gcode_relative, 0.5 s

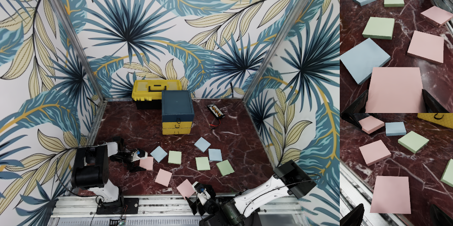R 47 -75 61, 65 50 -57, 62 -79 1, 93. L 207 189 33, -2 -81 -59, -100 2 2, 74. Camera -101 67 882, 62 -3 -78, -2 -100 2

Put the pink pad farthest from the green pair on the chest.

T1 G91 G1 X0.0 Y0.0 Z0.0 A0.0 B0.0 C0.0 S93.7
T2 G91 G1 X87.7 Y-12.7 Z120.1 A0.1 B0.0 C14.5 S63.0
